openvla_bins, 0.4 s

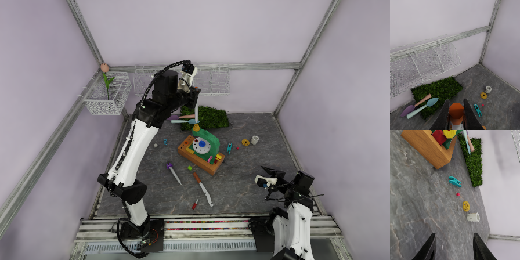R 340 212 803, -47 -33 82, 24 -94 -25, 42. L 4 -157 636, 55 -42 72, 82 43 -38, 14. Camera 888, 0 -63 -78

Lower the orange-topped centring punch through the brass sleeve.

128 128 128 128 128 128 119 128 136 136 129 128 128 24
